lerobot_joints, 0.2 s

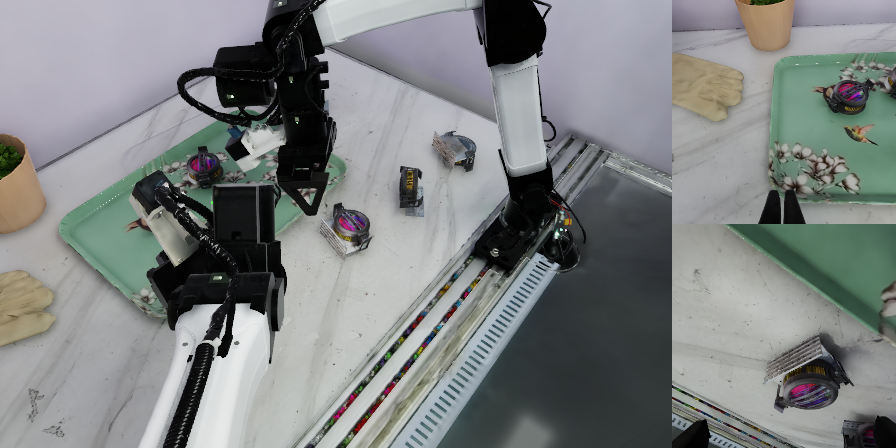R joints 38 111 95 -80 -9 3, 245 -62 121, -16 5 -98, 57 -81 -14, 92. L joints -48 55 32 -18 -44 -26, 261 179 168, 88 5 -47, 2 -100 -7, 0. Camera -127 331 648, 43 -51 -75, -76 -65 1
{"right_j1.pos": 38.4, "right_j2.pos": 110.8, "right_j3.pos": 95.3, "right_j4.pos": -79.6, "right_j5.pos": -8.6, "right_j6.pos": 3.3, "right_grip.pos": 100, "left_j1.pos": -48.0, "left_j2.pos": 55.5, "left_j3.pos": 32.0, "left_j4.pos": -18.0, "left_j5.pos": -44.0, "left_j6.pos": -26.5, "left_grip.pos": 0}

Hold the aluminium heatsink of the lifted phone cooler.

{"right_j1.pos": 41.3, "right_j2.pos": 106.9, "right_j3.pos": 89.8, "right_j4.pos": -76.3, "right_j5.pos": -4.3, "right_j6.pos": -7.9, "right_grip.pos": 100, "left_j1.pos": -43.8, "left_j2.pos": 51.7, "left_j3.pos": 30.4, "left_j4.pos": -17.6, "left_j5.pos": -38.3, "left_j6.pos": -21.5, "left_grip.pos": 0}
